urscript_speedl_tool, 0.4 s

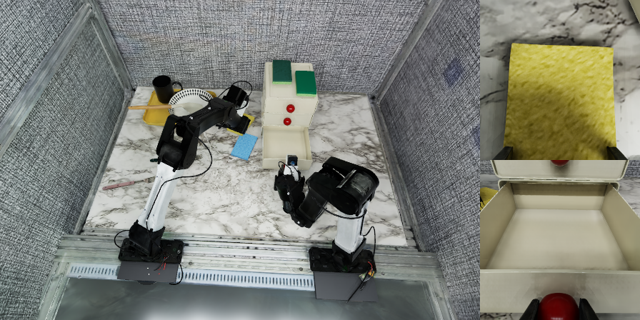R 174 855 509, 5 31 95, 100 -1 -5, 31. L -6 882 734, 23 88 41, 89 -2 -45, 62. Camera 900, 0 84 54, 100 0 0

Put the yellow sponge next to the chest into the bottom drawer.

speedl(in_tool([0.000, -0.001, 0.000, 0.00, 0.00, 0.00]), a=5) # right
rq_move(255) # right
speedl(in_tool([0.011, 0.004, -0.044, 0.01, 0.00, 0.01]), a=5) # left
rq_move(198) # left
